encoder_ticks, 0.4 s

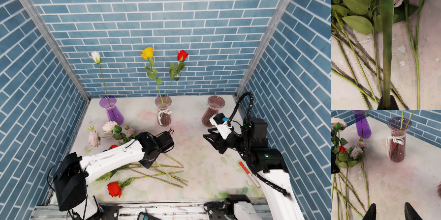R joints -1 51 56 -44 -40 -25, 255 -205 286, 61 62 -49, 70 -71 -4, 33. L joints -55 100 78 -65 -17 -107, 229 64 118, 28 14 -95, 76 -63 13, 4. Camera -60 -25 846, 63 0 -78, -2 -100 -2
2033,2629,2684,1547,1595,1764,33,1421,3191,2935,1310,1850,832,4

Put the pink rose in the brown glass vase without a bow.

2127,2659,2627,1825,1551,1888,38,1379,3093,2823,1461,1829,938,0
